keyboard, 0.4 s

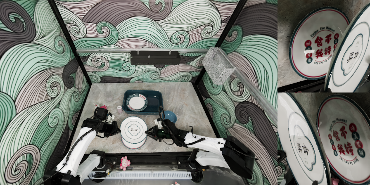R 60 780 288, -83 51 21, 47 86 -20, 25. L -131 743 288, 57 81 15, 78 -59 22, 4. Camera 884, 0 76 65, 100 0 0

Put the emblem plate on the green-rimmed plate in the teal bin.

R> a1 x25 L> x4
